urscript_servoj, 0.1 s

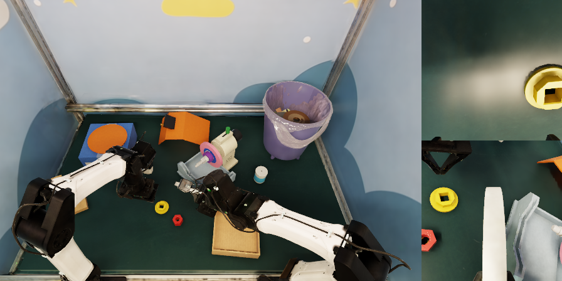R joints 51 75 47 -12 4 -26, 251 -13 160, 54 56 -63, 84 -39 38, 12. L joints -22 98 69 -60 1 -13, 277 188 72, 1 -1 -100, -18 -98 1, 75. Camera -133 -43 882, 64 -2 -76, 0 -100 2
servoj([0.8906, 1.3093, 0.8282, -0.2012, 0.0625, -0.4565]) # right
rq_move(223) # right
servoj([-0.3843, 1.7146, 1.2082, -1.0523, 0.0156, -0.2255]) # left
rq_move(51) # left

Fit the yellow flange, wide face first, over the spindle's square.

servoj([0.8482, 1.3879, 0.8961, -0.1910, 0.0355, -0.2001]) # right
rq_move(255) # right
servoj([-0.3826, 1.7267, 1.2146, -1.0591, 0.0120, -0.2207]) # left
rq_move(47) # left
